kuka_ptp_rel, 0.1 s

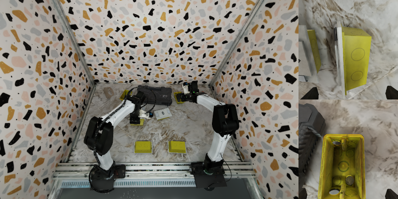R joints 7 115 81 -18 -1 -1, 515 -239 90, 62 9 -78, 14 -99 0, 94. L joints -30 101 80 -62 -4 64, 313 143 114, 15 0 -99, -99 6 -15, 78. Camera -114 93 882, 61 -5 -79, -4 -100 3

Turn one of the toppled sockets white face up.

R: GRIP(94.8)
L: GRIP(78.2)
